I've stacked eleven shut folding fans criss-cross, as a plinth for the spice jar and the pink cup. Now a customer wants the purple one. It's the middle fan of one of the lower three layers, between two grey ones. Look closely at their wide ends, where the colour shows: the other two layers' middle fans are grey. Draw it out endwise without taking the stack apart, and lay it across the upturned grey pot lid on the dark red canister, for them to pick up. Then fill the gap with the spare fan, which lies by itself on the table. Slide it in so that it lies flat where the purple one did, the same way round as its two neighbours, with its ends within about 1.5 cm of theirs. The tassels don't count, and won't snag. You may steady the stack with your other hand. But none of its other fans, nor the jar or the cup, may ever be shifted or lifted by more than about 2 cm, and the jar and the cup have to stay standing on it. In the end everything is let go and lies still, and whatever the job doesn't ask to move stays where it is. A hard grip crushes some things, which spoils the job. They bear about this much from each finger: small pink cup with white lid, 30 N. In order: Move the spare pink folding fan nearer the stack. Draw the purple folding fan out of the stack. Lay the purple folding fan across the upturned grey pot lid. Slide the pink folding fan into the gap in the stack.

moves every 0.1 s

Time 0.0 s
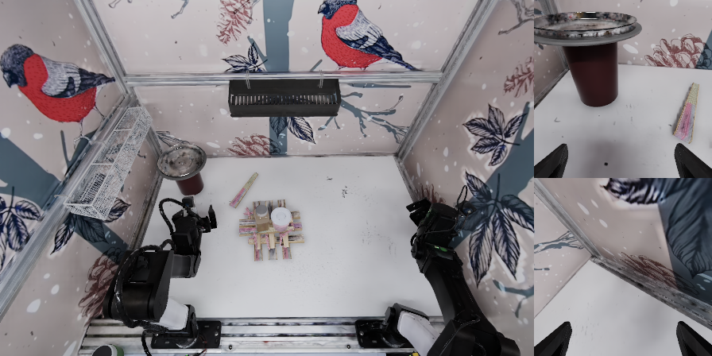C551 R628680360558539572559541430095 L430701378491527596599498510095

R492502501500494498500 L504502504497502501500
R484504502499489497500 L508503507494504501500
R474506504498482495500 L512503512492506502494
R467504506499477493500 L514500516491507502494
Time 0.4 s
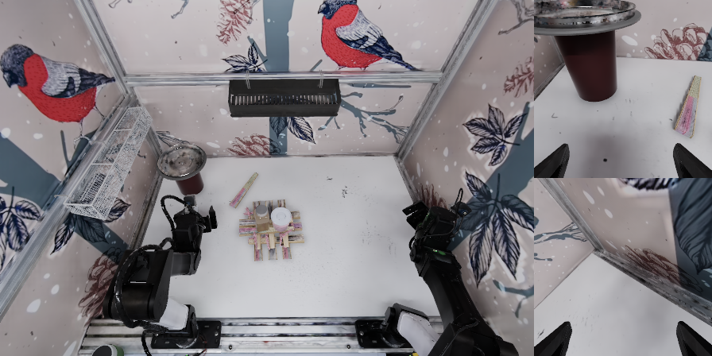C551 R625683359552540576565538435095 L431703379492533594600499509091

R462504508499473492500 L517500516491508503494
R460505508499471491500 L518503515489509503500
R459504509499470491500 L519506514488509503495
R458503509500470491500 L518507514487509503500
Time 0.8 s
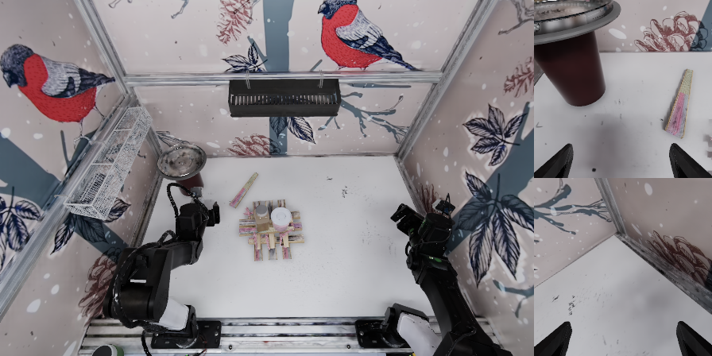C551 R615686361534540585582532452095 L435703384498541591600502501085

R458503509500470491500 L519510514486509503495
R457503508500470491500 L519511513485510503500
R457503507500469491500 L519512513485510503495
R457505506500469491500 L519511512486510503500
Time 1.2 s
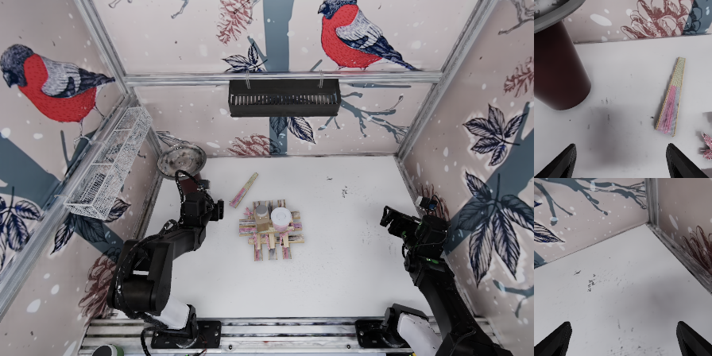C551 R604688363513539591594526476095 L440705389504553585600504493079

R457507506499469491500 L520511512485510503495
R456509505499469491500 L520511512485510503500
R456509504499469492500 L520510512485510503495
R457506504500470492500 L519510511486510503500
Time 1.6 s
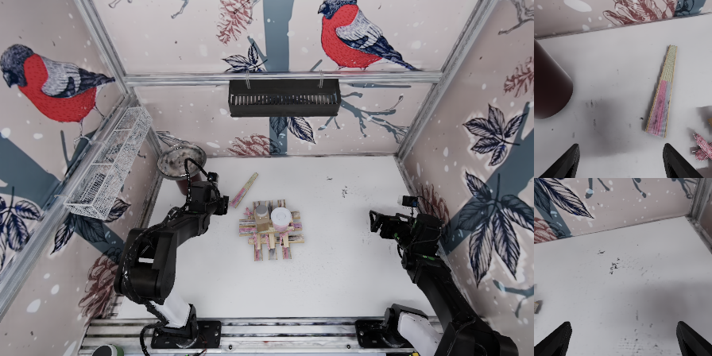C551 R592692364490543590598519501095 L445706394509563577599505484074

R457504505501470492500 L519511510485510503495
R457501505501469492500 L519511510485510503500
R458498506502469492500 L519510510485510503495
R459497506502469492500 L519510509485510503500
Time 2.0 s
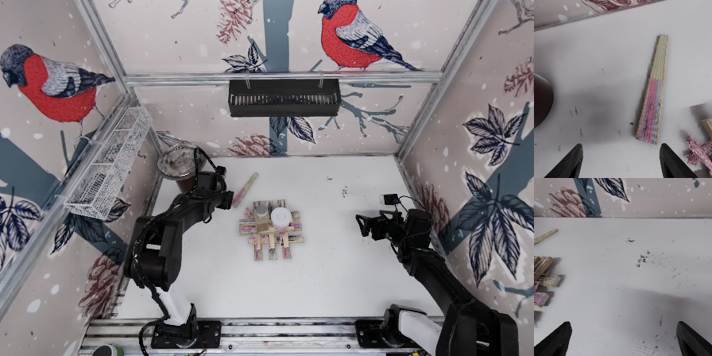C551 R581695366469546583595513528095 L450708399513573567597506475068

R459501503501470492500 L518510507486510502495
R459504501500470493500 L518511506486510502500
R459505500500470493500 L517511505486509502495
R459506500499470493500 L517510506486509502500
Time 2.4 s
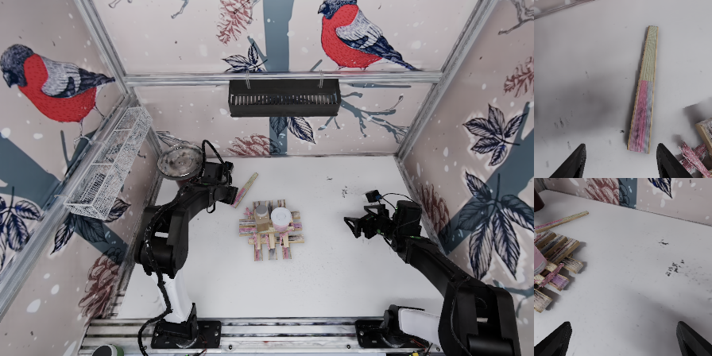C551 R570698368452550572585506553095 L455710403516580557594504467062

R459506499499470493500 L517508505487509502500
R460506498498470493500 L516508504487509502500
R460507496498470494500 L515509503487508502495
R461508495497470494500 L515509503487508502495
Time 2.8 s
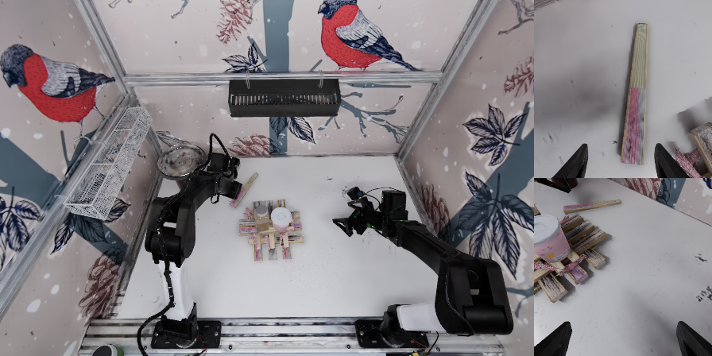C551 R560699370440555558570501571095 L458711406518585549592503461059

R461510493497470494500 L515510502487508502495
R461510492496470494500 L514509501487508502500
R462510491496470495500 L510508497490506501500
R462510490495470495500 L506507493492504500500
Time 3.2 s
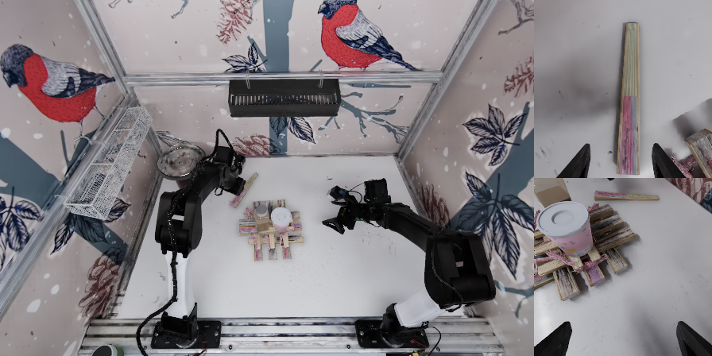C551 R549702372431561540548498587095 L462712410519589541590501456055

R464511489494470495500 L504506491494503500500
R466510488494472495500 L504504495496502500500
R475508485494479497500 L504502498498502500500
R479507484494481498500 L504502499
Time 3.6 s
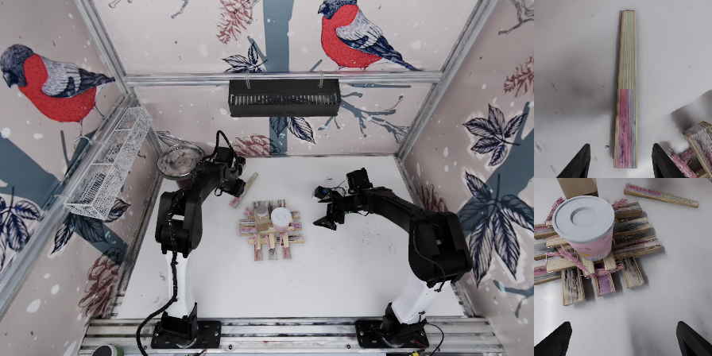C551 R539705374428566520523496597095 L462713408518591537589500455055

R482506484493483498500 L504501500
R481505488493484498500 L503501500
R483505487493486499500 L502500500
R486504485493488499500
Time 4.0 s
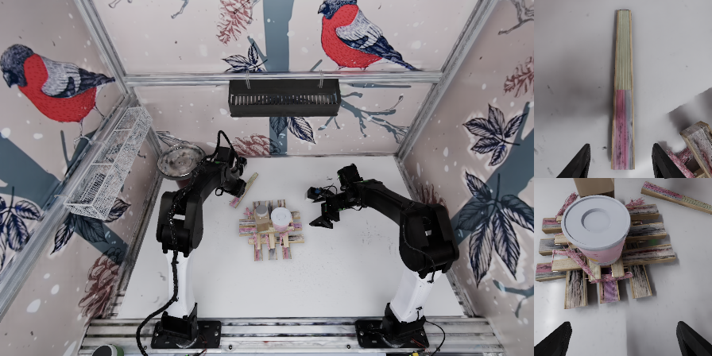C551 R535707374428569510510496599095 L463714408519591536589500454055

R488504486493489499500
R488504487493490500500
R488504488493490499500
R489505487493490499500
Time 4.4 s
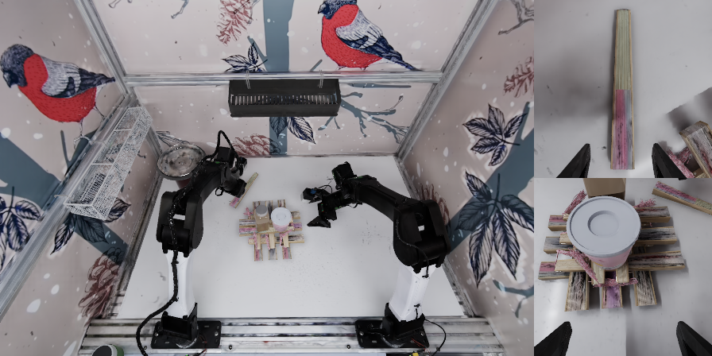C551 R532708374429570504503497600095 L463714408519591536589500454055

R492503487493492500500
R495502487494494500500
R497502487494496500500
R497501488494497501500
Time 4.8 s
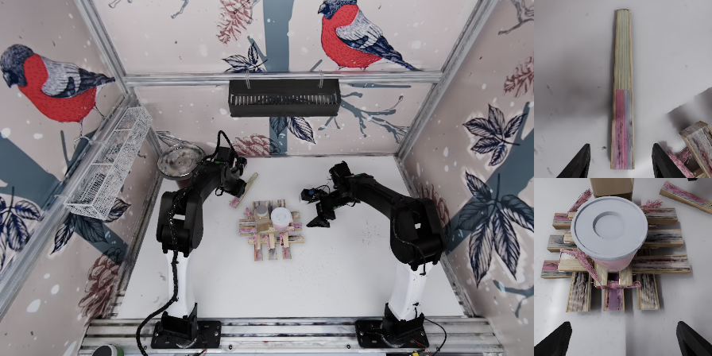C551 R531708373430571501499497600095 L463714408519591536589500454055

R497501489494497501500
R496501489494498501500
R496501490494498501500
R497500492496498501500
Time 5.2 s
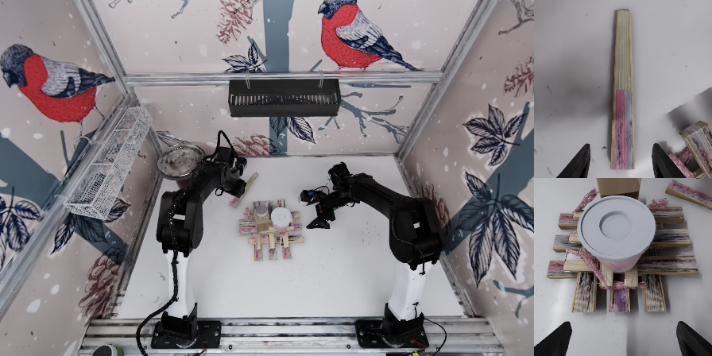C551 R530709372430571498497500600095 L463714408519591536589500454055

R498499495497499501500
R499499498
hold
hold
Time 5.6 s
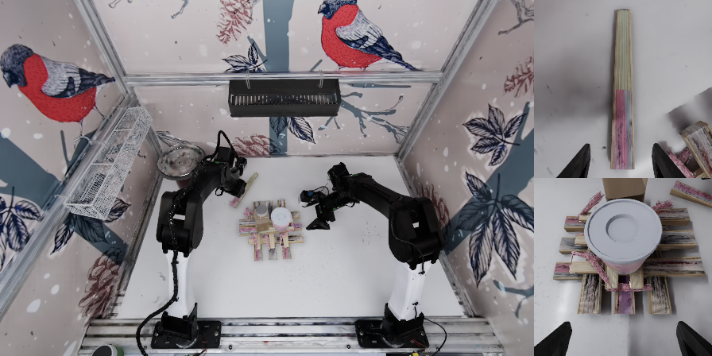C551 R530708370429571496496502600095 L463714408519591536589500454055

hold
hold
R494506500500500500494 L504508507
R488512499500500501494 L508516514502500499500
R484518499500500501489 L511524520
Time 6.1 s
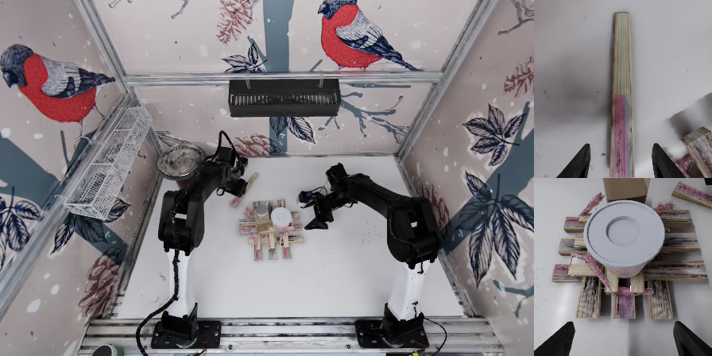C551 R528709370429570495495502600088 L464716409520591536588500453055

R483522498500501501489 L512527520503500499500
R489528499499502500489 L508522517503499499500
R494531500500503500489 L505515514503498499500
R498524502500503500489 L502511512503498499500
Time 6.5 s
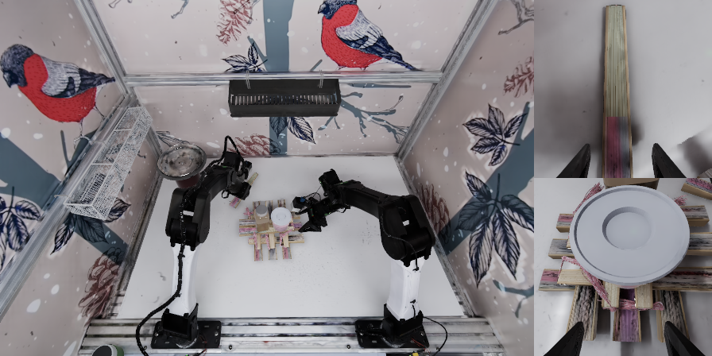C551 R524717369429570494495503600071 L467724412520591536588499452055

R500514502501502500489 L501512510503498499500
R500505503501502500489 L500510507
R501503502501502500489 L500507505
R501503501500502500489 L499506502
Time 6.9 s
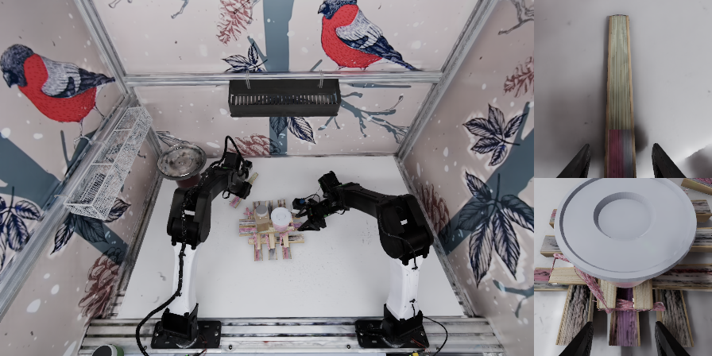C551 R524719370428570495495502600056 L468725415521590539588500452055

R501504500500501500489 L499507500
R502503499500501499493 L498507499499499500494
R502502499 L499508499498499500494
R501501499 L498507498498499500489
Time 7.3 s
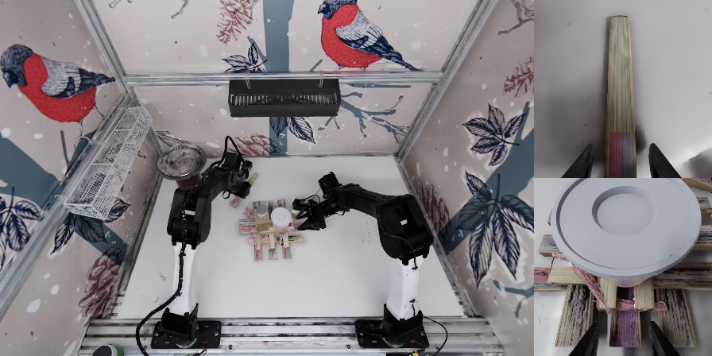C551 R524720370428570495496503600046 L468726415521590539588500453048

R501500500 L498505498499499500489
L499501499500499500489
L499499499500499500489
L499499499500500501489
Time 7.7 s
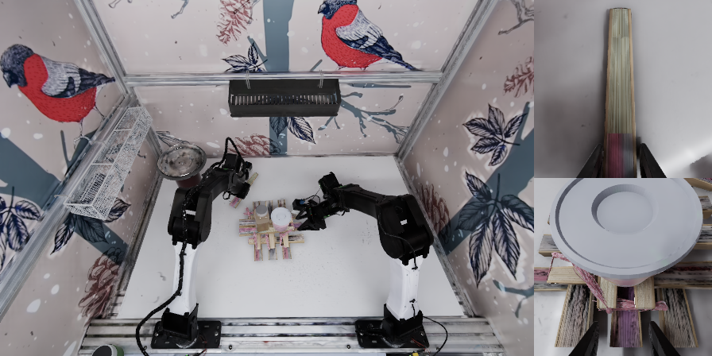C551 R524720370428570495496503600046 L468727415521590538588499453031

L499499499500500501489
L499499499500500501489
L499499499500500501489
L499499499500500501494
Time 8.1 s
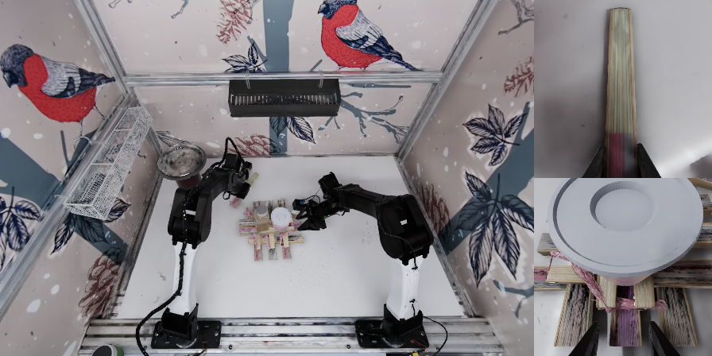C551 R524720370429570496496503600046 L468727415521590538588499453027

L499499499500500500494
R500502500 L499499499500500500494
R500506500 L500499499500500500504
R500509501
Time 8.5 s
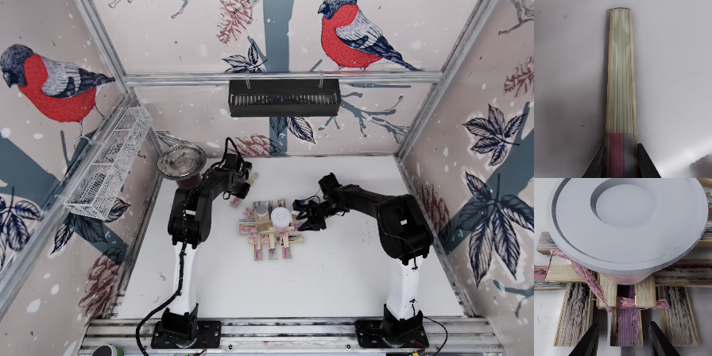C551 R524721370429570496496503600046 L468727415521590538588499453027

R499511501
R499513502
R500516501
R500515500 L499489499
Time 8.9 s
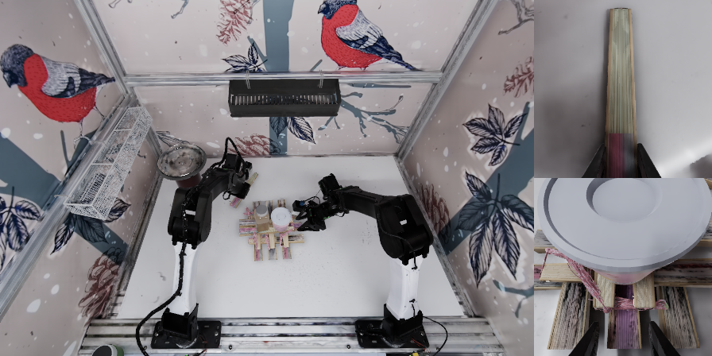C551 R524721370429570497496501600046 L468727415521590539588499453027

R500514500 L499479498
R500511500 L496470495
R500510500 L493463493
R500509499 L493460495
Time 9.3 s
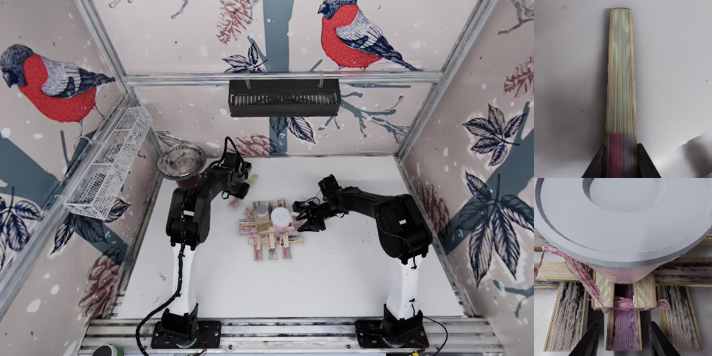C551 R524723370429570497496501600046 L467724412520591536588499453027

R500509499 L496464499503501500500
R500508499 L494471499503501500500
R500505499 L493478499
L492478500
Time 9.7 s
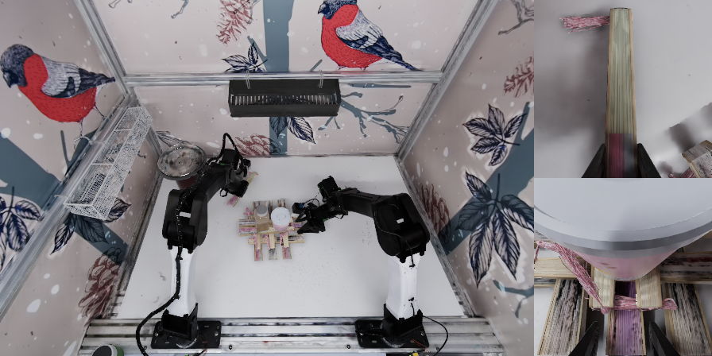C551 R524725370429570496496502600046 L466719410520591535588499453027

L492477500503500499500
L492476500503500499500
L493477500503500499500
L494478500503501499500
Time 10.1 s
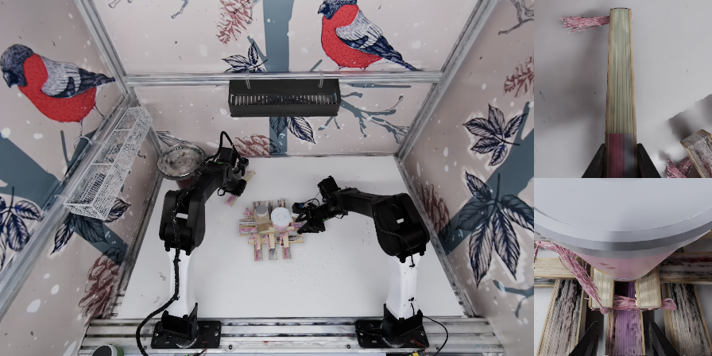C551 R524725370429570496496502600046 L464716409520591536589499454027

L495480501503501499500
L496483502503501499500
L497485503503501499500
L497486503503500499500
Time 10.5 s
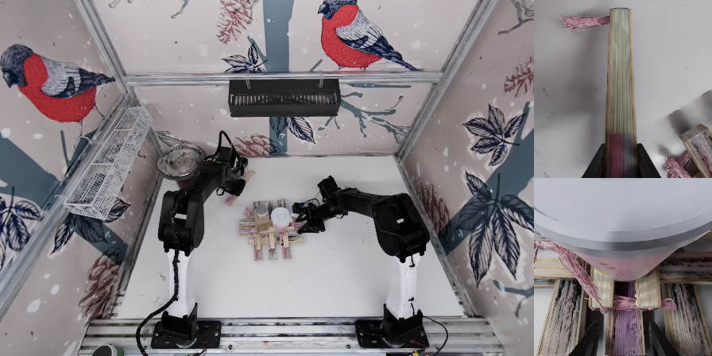C551 R524725370429570496496502600046 L464715408519592535588499453027

L498485504504500499500
L498485504504500499500
L498486505504500499500
L499490504
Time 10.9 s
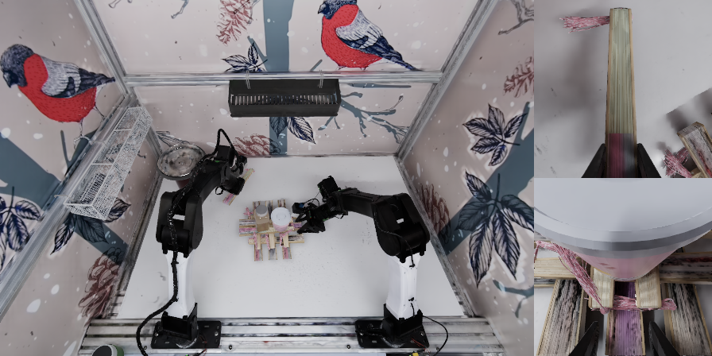C551 R524725370429570496496502600046 L463712408519591537589500454027

L500496503
L502499503
L502499502
L502499502
L502499502
L502499502
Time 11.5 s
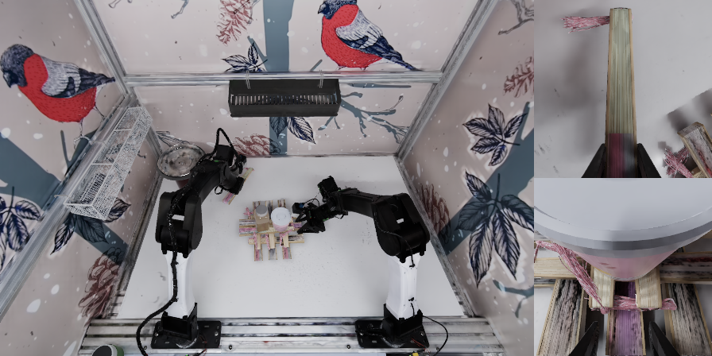C551 R524725370429570496496502600046 L463711409520590538589500454027

L501499502
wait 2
R500500500500500501495 L501500501500501500509
R500500500500500501495
R500499501500500500495
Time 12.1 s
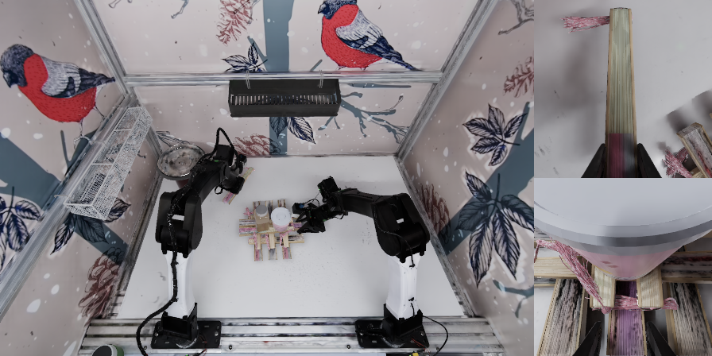C551 R524725370429570496496502600041 L463711409520590538588500453027

R500499501500500501495
R500499501500500501495
R500499501500500501495 L500502499
R500499501500500501495 L500503499
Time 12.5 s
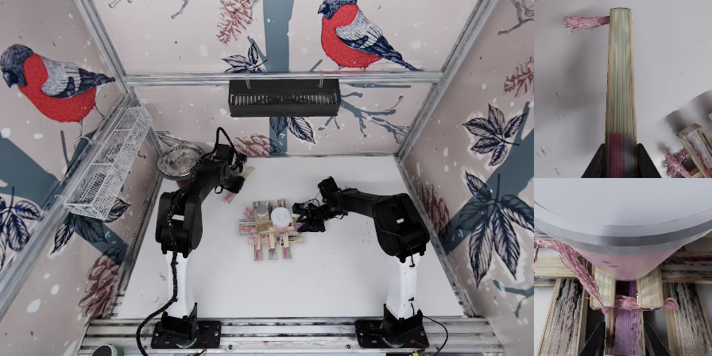C551 R524725369429570496496502600033 L463710409521590539588500453027

R500499501500500501495 L500503499
R500499501500500500495 L500503499
R500499501500500500495 L500503499
R500499501500500500495 L500503499
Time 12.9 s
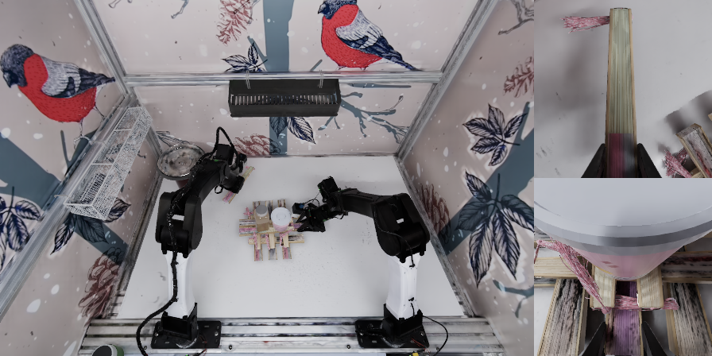C551 R524725369429570496496502600031 L463710409521590539588500453027

R500499501500500500495 L500503499
R499499501500500500509 L494501489499495500500
L488500479498490500500
L481498468498485500500
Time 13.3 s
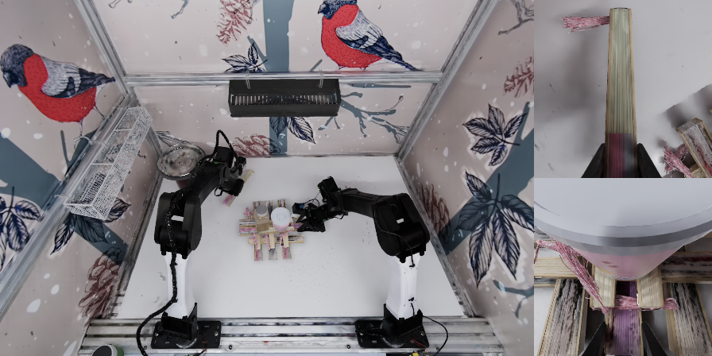C551 R524725370429570496496502600031 L462713405520591536589498455027

L476489465500481500500
L473482467504478501500
L472482467504476501500
L478487477504480501500
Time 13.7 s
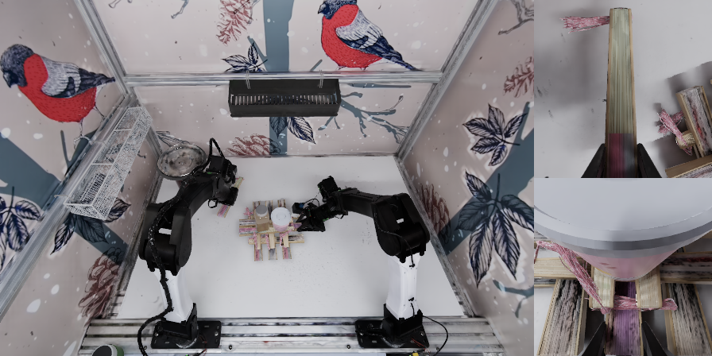C551 R524725370429570496496502600031 L457710394514592537595498469027

L479492475503479501500
L479495470502476501500
L481497472501479502500
R502500502 L484494471502478502500
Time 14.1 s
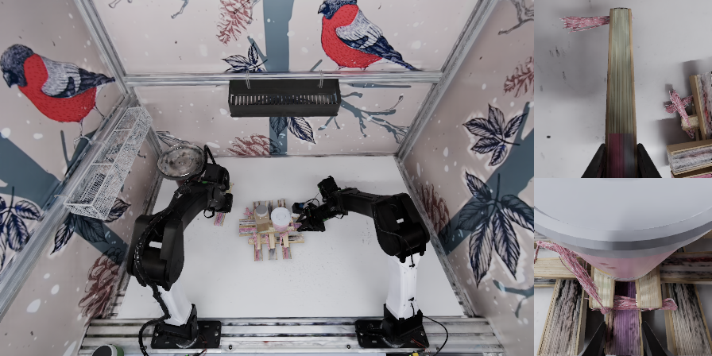C551 R524725370429570496496503600031 L452708384507592539599498489027

R504500503500501500500 L486495468502476502500
R506500504500502500500 L487499460501474502500
R507500504 L490500460501474502500
R508500505500503500500 L492501463501474502500
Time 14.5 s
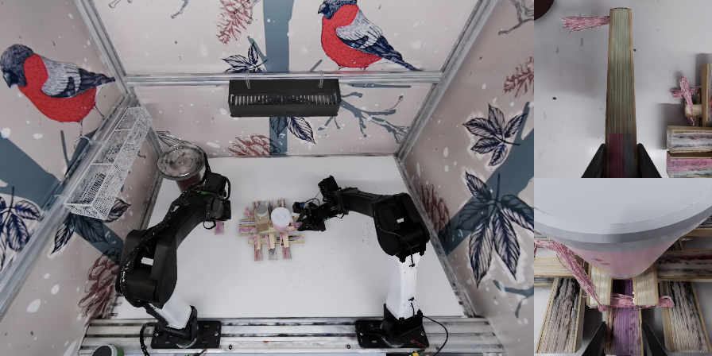C551 R525725370429570496497503600031 L450707373499592540600497509027

R509500505 L493504464501474503500
R508500505500503501500 L494505465500475503500
R509500506 L494506466500475503500
R507500505 L495506468500476504500
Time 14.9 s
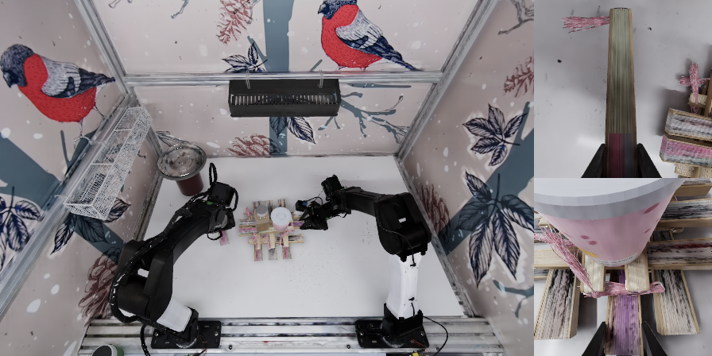C551 R527725372429570498500503600031 L453708364492592539596497528027

R505500503501502500500 L495507469500476504500
R503500502 L496507469500477504500
L494507469501477504500
L494506469501478505500
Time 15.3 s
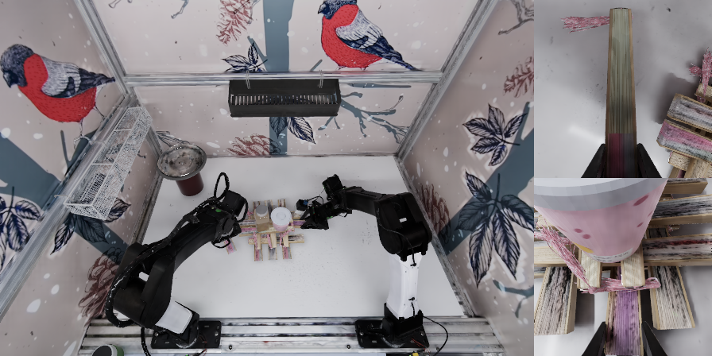C551 R528725373429570499501503600031 L456710358486592536591497542027

L493506470501478505500
L493506471501479505500
L492506470500479505500
L492507470500479506500
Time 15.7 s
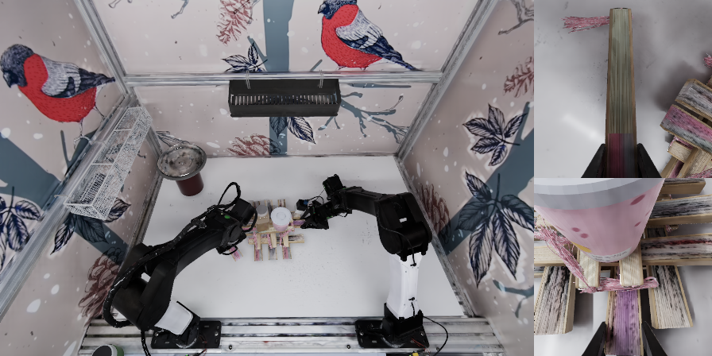C551 R528725373429570499501502600031 L459712351481592533583497556027

L491507472500480506500
R501500498 L488507477500483506500
R500499498 L486509480500488507500
R500499498 L485511482500492508500
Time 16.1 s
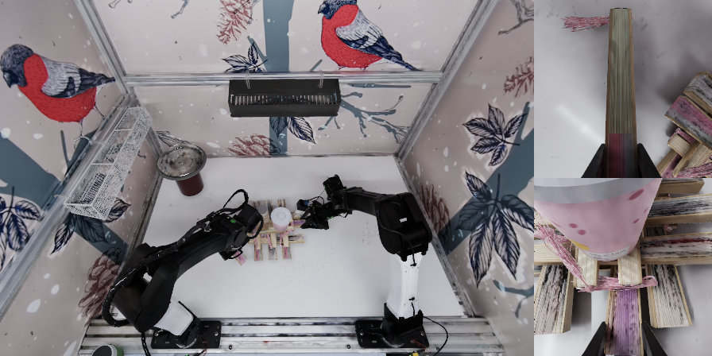C551 R528725373428570500501502600031 L461713345478593531574495567027

R500499498 L487511483499495508500
R501499498 L488510485499496508500
R501499498 L488509486500496507500
R501499498 L488511485500497508500
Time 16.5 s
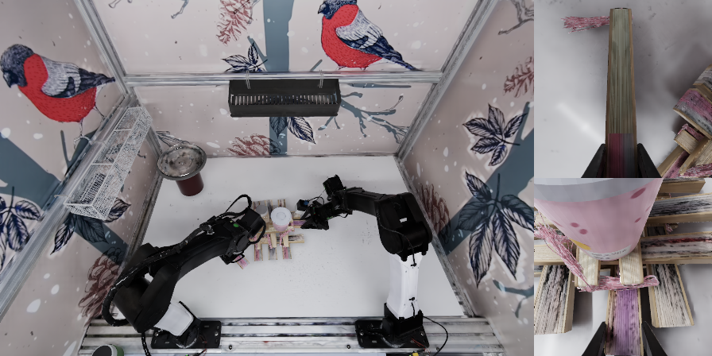C551 R528725373428570500501502600031 L462715343477593530573496568027

L487511486500497508500
L488508490500497507500
L487506493501497507500
L486505494500498507500
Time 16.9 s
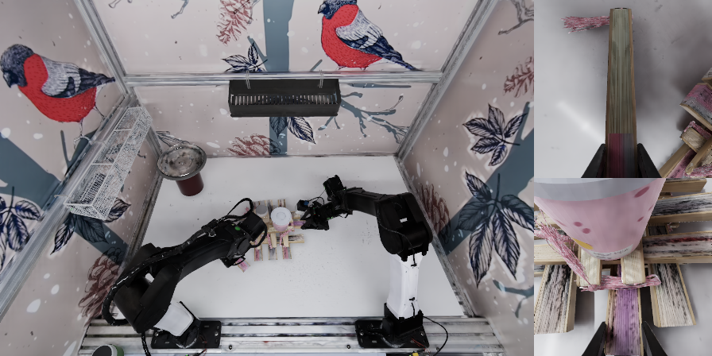C551 R528725372429570499501503600031 L463716341477593530572496569027

L486505494500498507500
L485505493500498508500
L486505493500498508500
L487504494500499507500
